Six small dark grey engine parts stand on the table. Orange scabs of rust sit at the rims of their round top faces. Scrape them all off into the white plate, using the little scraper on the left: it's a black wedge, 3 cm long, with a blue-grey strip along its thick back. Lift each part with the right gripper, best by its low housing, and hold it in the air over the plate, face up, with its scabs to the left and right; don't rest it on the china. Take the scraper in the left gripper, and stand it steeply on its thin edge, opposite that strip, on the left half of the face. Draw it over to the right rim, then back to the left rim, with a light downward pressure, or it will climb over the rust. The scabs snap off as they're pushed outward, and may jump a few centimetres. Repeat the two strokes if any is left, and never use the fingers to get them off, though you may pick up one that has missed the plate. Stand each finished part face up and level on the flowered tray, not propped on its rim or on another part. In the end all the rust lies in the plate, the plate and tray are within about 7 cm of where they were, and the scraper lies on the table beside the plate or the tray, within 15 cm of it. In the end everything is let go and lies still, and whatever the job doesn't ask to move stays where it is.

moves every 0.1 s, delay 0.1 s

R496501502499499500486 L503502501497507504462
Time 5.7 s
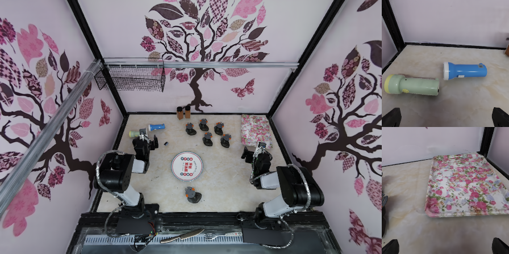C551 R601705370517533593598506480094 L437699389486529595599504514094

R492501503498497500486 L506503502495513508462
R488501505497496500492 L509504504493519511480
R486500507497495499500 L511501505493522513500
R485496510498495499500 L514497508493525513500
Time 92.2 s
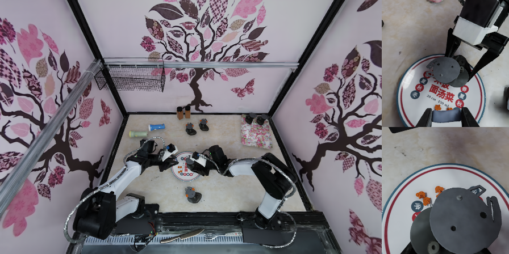C551 R509715346421559519525501597055 L487694345580554525533494406030

L501501498
hold
hold
hold
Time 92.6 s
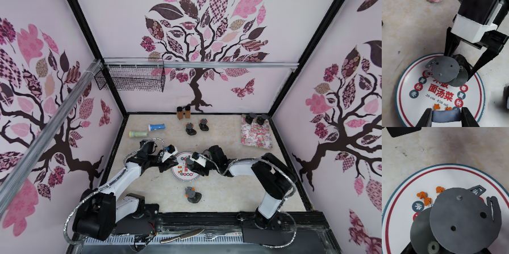C551 R509715346421559519524501597055 L487695344581553525533495406030

R517487500500507501490
R535475500500514501490
R551473513501522501490
R558476531503528500490
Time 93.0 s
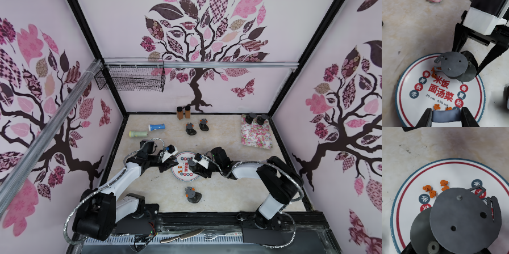C551 R514712342422559522529503596055 L487695344581553525533495406030

R565490545502532499490
R572502547500534497490
R575504548500534498490
R575498549502534498490
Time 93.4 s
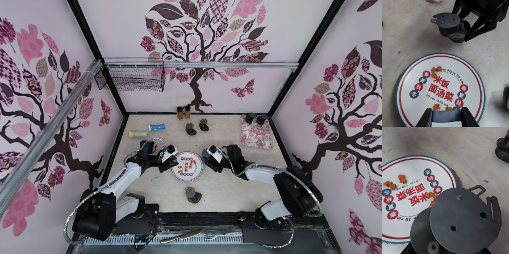C551 R534708354432558545556502583055 L487695344581553525533495406030

R574493550503534499490
R573490550505534499490
R574489551505534499490
R574488554506534499490
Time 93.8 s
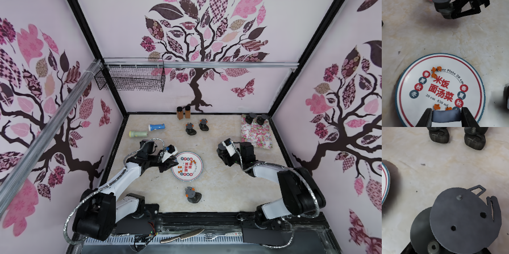C551 R557709366451560563580503559055 L487695344581553525533495406030

R576488557506535499490
R577487559507535498490
R579485558507535498490
R580484558507536498490
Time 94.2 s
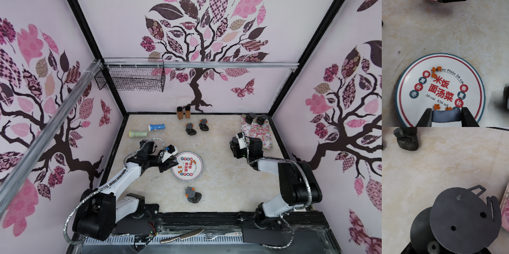C551 R578710380474561575595503531055 L487695344581553525533495406030

R582484557507536497490
R583484555507537497490
R585485553506538497490
R586486550506538497490
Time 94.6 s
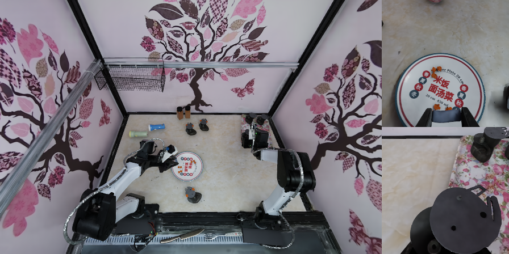C551 R599709395499559581600502500055 L487695344581553525533495406030

R586490547504538497490
R586494543503538497490
R576505536502533497490
R566513530501528497490
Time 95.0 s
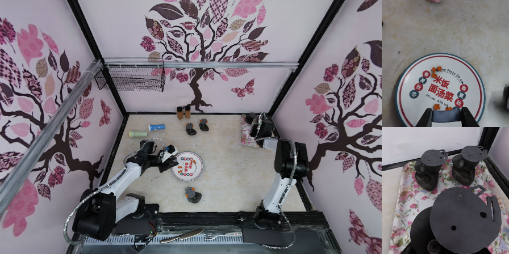C551 R621707412525556579595502469055 L487695344581553525533495406030

R549522519500521497490
R536524514500515497490
R527519509501511497490
R523511510502508496490
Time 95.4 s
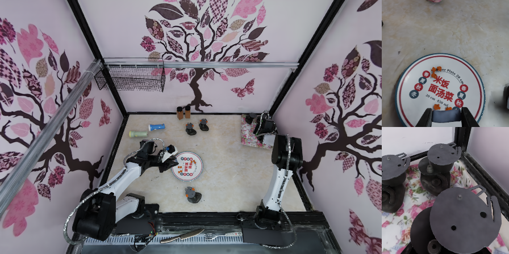C551 R632717418536559573589501455055 L487695344581553525533495406030

R522500512505507495490
R522492512506507495490
R521487511507507494490
R520485509506507494490
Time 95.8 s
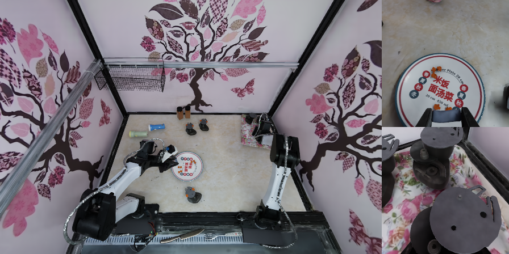C551 R633723419536561571589501454055 L487695344581553525533495406030

R519486508506507495490
R519487508505507495490
R519487507505507495490
R517488506505506495490
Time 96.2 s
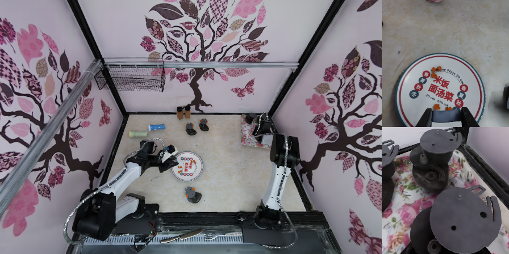C551 R634722420537559572588501453055 L487695344581553525533495406030

R513492502503505496490
R507497500501503498490
hold
hold
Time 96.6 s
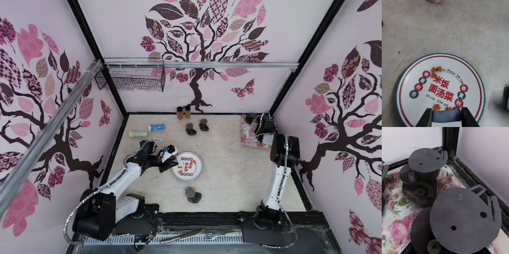C551 R638719421543555572586499449055 L487695344581553525533495406030

R498501500
R498501500
R498501500
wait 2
R499504500
R499507501
R499507501
R499508501
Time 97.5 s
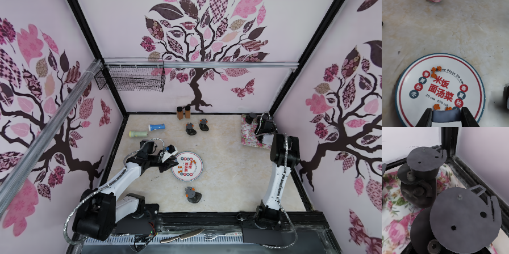C551 R638720421544555571586499448055 L487695344581553525533495406030

R499508501
R500505502
R500505502
R500505503
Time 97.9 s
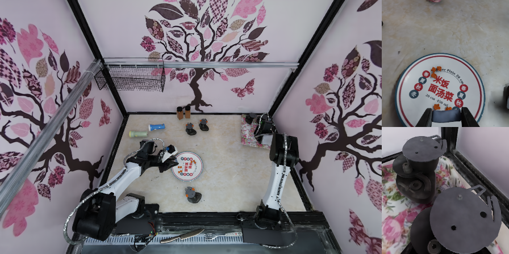C551 R638723421543556570586499448055 L487695344581553525533495406030

R500503503
R499504503
R499506502
R499507501
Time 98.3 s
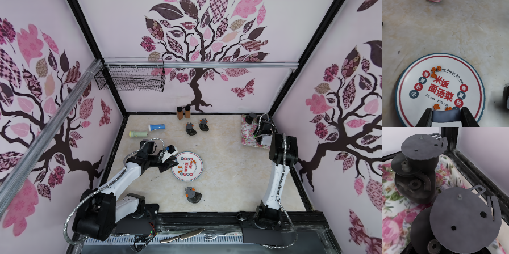C551 R638724422543555571586499448055 L487695344581553525533495406030

R499510500
R499513499
R499513498
R499513496
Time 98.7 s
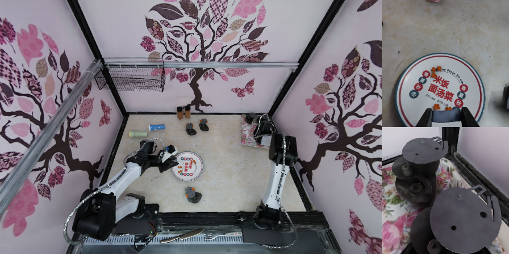C551 R639724423544553573586500448055 L487695344581553525533495406030

R498513495
R497513495497499501490
R497513495497499501490
R497513495497499501490
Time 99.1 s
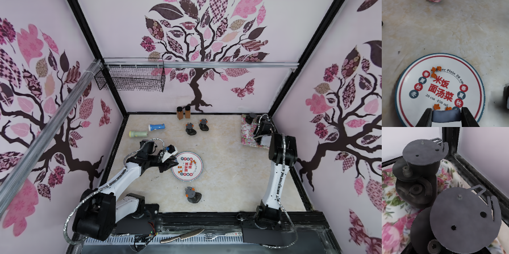C551 R639724423544552573586500448055 L487695344581553525533495406030

R497513494497499501490
R497513494496499501490
R497513494496499501490
R497513494496499501490
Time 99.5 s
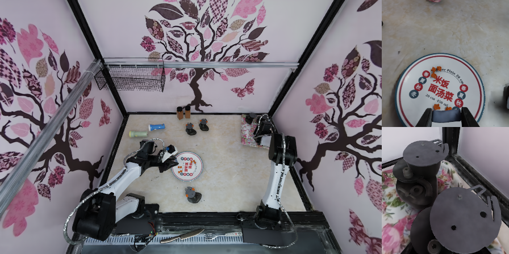C551 R639724423544552573586500448055 L487695344581553525533495406030

R497512494496500501490
R497512494496500501490
R498512494496500501490
R499512494496500501490
R499512494496500502490
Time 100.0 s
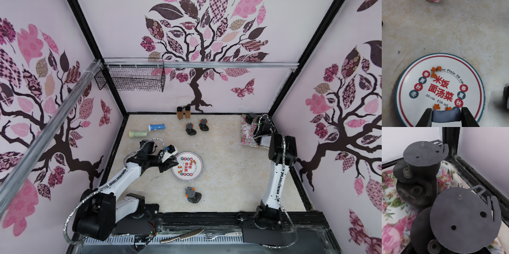C551 R639724423544551574586500448055 L487695344581553525533495406030

R498512494496500502490
R498512494496500501490
R500500500500500500490
R500500500
hold
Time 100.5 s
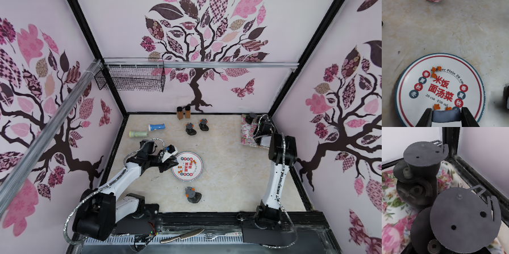C551 R639724423544551574586501448055 L487695344581553525533495406030

hold
R500500500500500500514
R500500500500500500513
R500500500500500500512
R500497502
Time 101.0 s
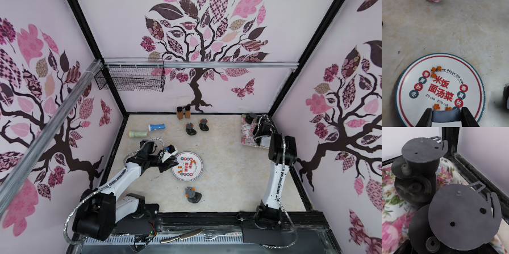C551 R639725423544552573586500448066 L487695344581553525533495406030

R501497502
R501497501
R497488496
R493479491
R489465483
R486450478
R472438480502496499500
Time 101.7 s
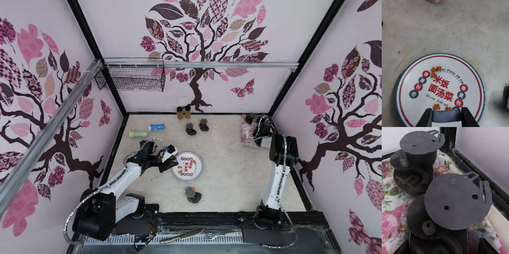C551 R637725418544555571586499448067 L487695344581553525533495406030

R460426486506492498500
R441437499508483498500
R426454509507476499500
R417472514505470499500
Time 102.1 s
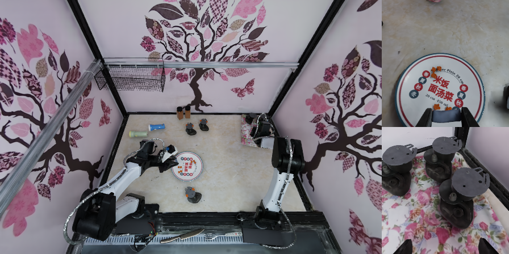C551 R624713412536557574590499457067 L487695344581553525533495406030

R412481513504467499500
R412478513505466499500
R412473515506466499500
R411472516507466499500
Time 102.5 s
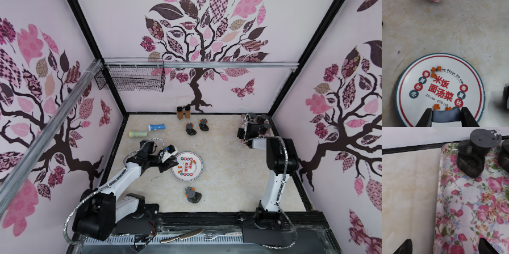C551 R600716413513560579599500484067 L487695344581553525533495406030

R410473517507466500500
R410473519507465500500
R409478518506465501500
R415482515505467500500
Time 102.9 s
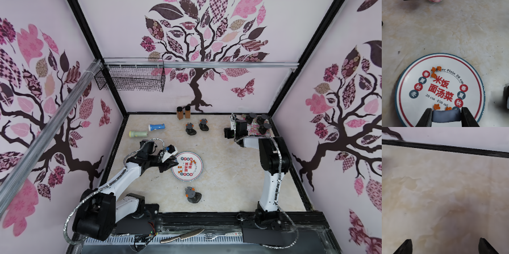C551 R570715416482561577598501522067 L487695344581553525533495406030

R419483512505469501500
R431483510505473501500
R442481509505477501500
R458480508505483501500
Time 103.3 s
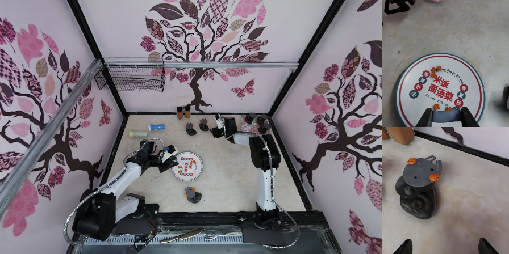C551 R547716418460562568587503549067 L487695344581553525533495406030

R470479507505487501500
R481479507506492501500
R487479507506495501500
R490478507507496501500
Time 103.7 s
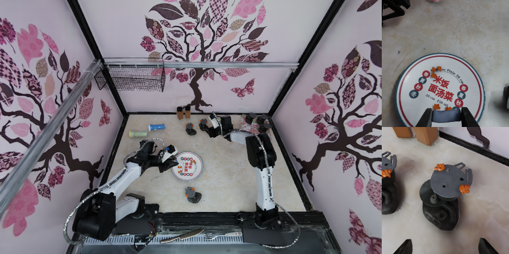C551 R540717418453563562581504558067 L487695344581553525533495406030

R490477508507497502500
R490476509508497502500
R491476509508497502500
R492477509507497502500
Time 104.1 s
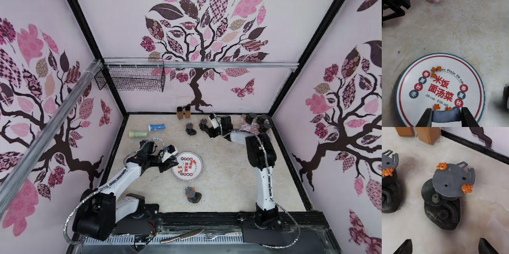C551 R539716418452563562581504559067 L487695344581553525533495406030

R494481507506498501500
R497485506505499501500
R499491503503500501500
R500493502
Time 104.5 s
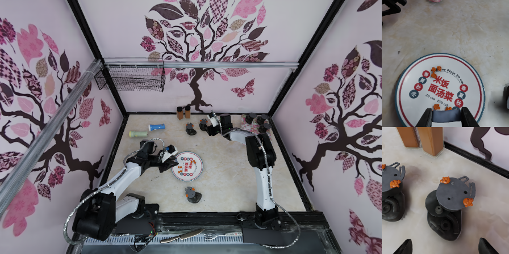C551 R537713420450559563579502561067 L487695344581553525533495406030

R500495501
R501496500
R501496500
R501496500
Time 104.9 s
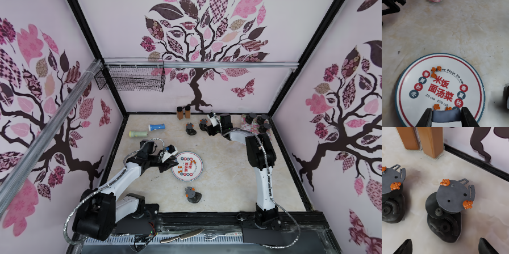C551 R537712420450559564579501561067 L487695344581553525533495406030

R501497500
R501497500
R501497500
R501497500
R501497500
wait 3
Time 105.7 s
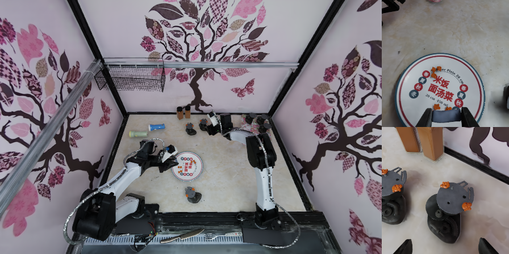C551 R537711420450558564579501561067 L487695344581553525533495406030

R500502499
R501502499
R495513507500501500513
R490521512499501500513
R488525515500501500508
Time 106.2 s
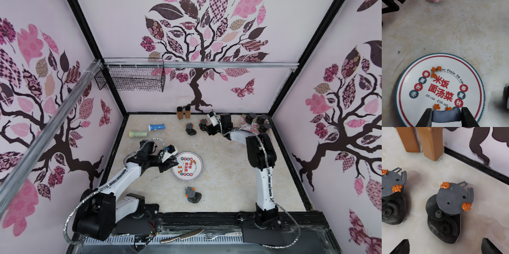C551 R537711421450557564579501561076 L487695344581553525533495406030

R488534515
R490539510497501498500
R493537510497502498500
R494531509498502499500
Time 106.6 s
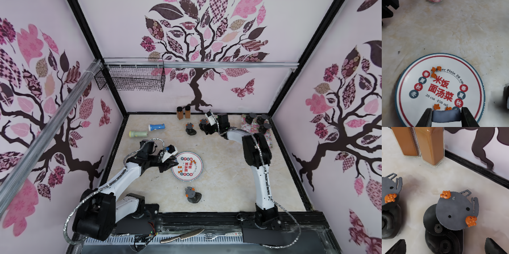C551 R533715425449556565579501561080 L487695344581553525533495406030

R495527508
R495526507
R496527506
R496527506498501498500
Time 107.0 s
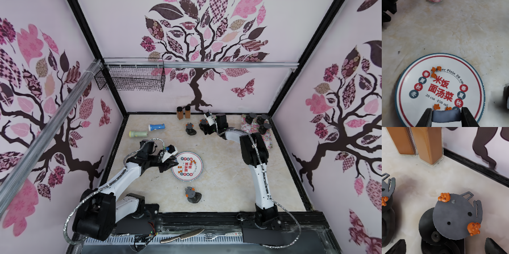C551 R532717427449556565579501561080 L487695344581553525533495406030

R495529505497501498500
R495528505497501498500
R497527502497501498500
R498526499496501498500
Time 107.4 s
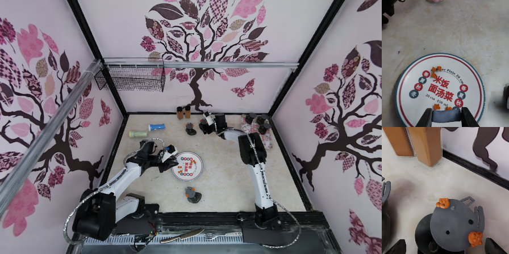C551 R531719429449555566579500561080 L487695344581553525533495406030

R500526499496501498500
R500525499496501498500
R500525499496501498500
R500523498496501499500
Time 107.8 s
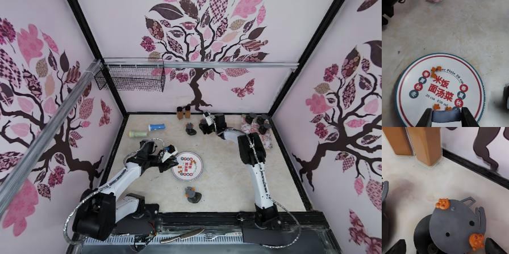C551 R531720429450556566579500561080 L487695344581553525533495406030

R500515497
R499505499
hold
R500498500
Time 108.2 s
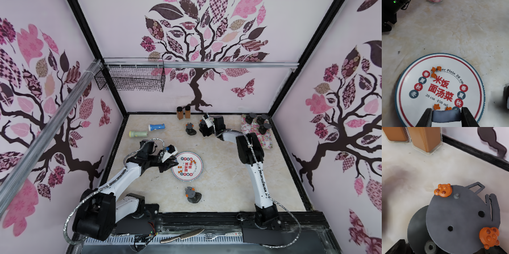C551 R531726429451559564580501560080 L487695344581553525533495406030

R500498500
R500498501
R500498501
R500498500
R500498500
hold
R500498500
R500498500
hold
R500498500
hold
R500498501
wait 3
R500498500501500500460
R500498500501500500460
R500498500501500500460
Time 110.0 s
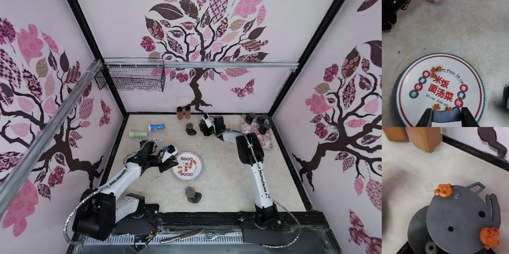C551 R531726429451559564580502560058 L487695344581553525533495406030

R500498501501500500460
R500499500501500500460
R500498500501500500460
R502480499
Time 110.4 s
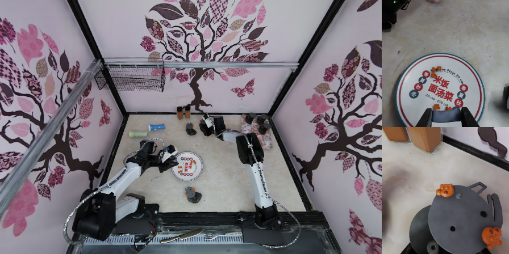C551 R531726429451559564580502560055 L487695344581553525533495406030

R503463497
R504445496
R504429497
R502432502506500501490
R500442507508500502490
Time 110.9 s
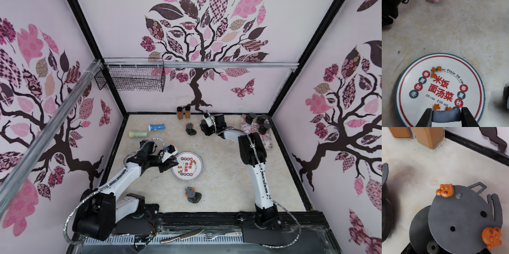C551 R532720425452564560580504560055 L487695344581553525533495406030

R500456509508500502490
R499467509507499502490
R499467510507499502490
R499465511508499503490
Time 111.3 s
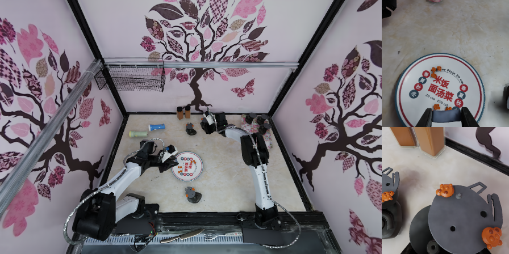C551 R532716424452564560580504560055 L487695344581553525533495406030

R498465512509499503490
R497469509508499503490
R491476482507493502490
R487486455505487502490
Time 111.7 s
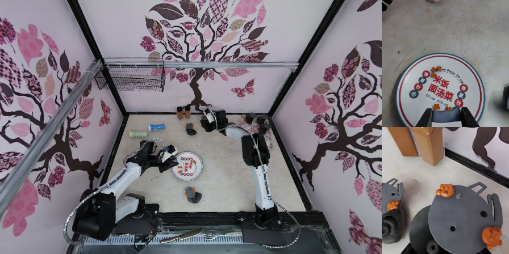C551 R532710426451561563580502560055 L487695344581553525533495406030

R485498431502483501490
R480508422500480500490
R475513420499478500490
R475515419499478501490
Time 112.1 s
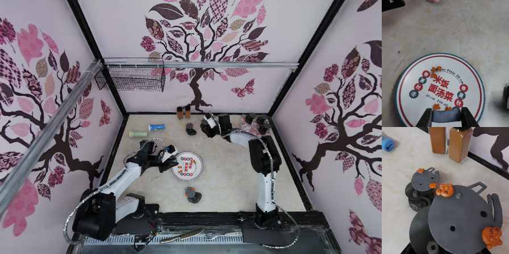C551 R530705407443559557571501570055 L487695344581553525533495406030

R478514419499478501490
R480513419500479501490
R481512420500478501490
R481513419499478500490
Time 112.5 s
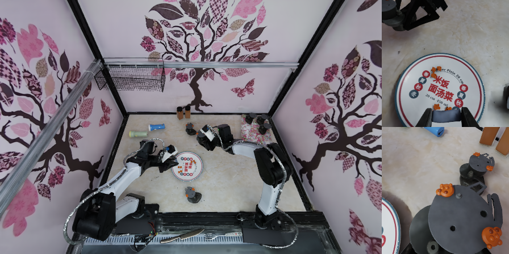C551 R524705382432558545556501583055 L487695344581553525533495406030

R481515418498478500490
R483518416497479499490
R482523424496481499490
R481528434495483499490
